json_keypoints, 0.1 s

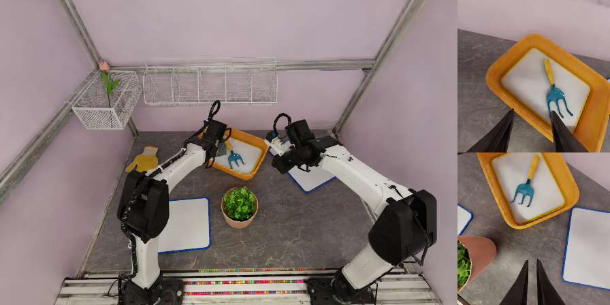R 397 -131 180, 39 32 -86, 62 -79 -1, 11. L 500 113 158, 67 -2 -74, 12 -98 13, 53. Camera -45 56 793, 63 -1 -77, -1 -100 0
{"right": {"points": [350.3, -169.2, 283.3, 387.8, -119.3, 179.7, 406.8, -143.5, 179.5]}, "left": {"points": [420.0, 115.2, 247.1, 504.8, 77.3, 162.9, 495.9, 148.8, 153.2]}}

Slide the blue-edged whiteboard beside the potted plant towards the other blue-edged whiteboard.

{"right": {"points": [382.6, -178.2, 274.0, 436.2, -130.6, 176.6, 448.3, -158.0, 174.5]}, "left": {"points": [408.9, 130.7, 261.9, 490.2, 88.4, 176.3, 486.3, 160.7, 167.9]}}
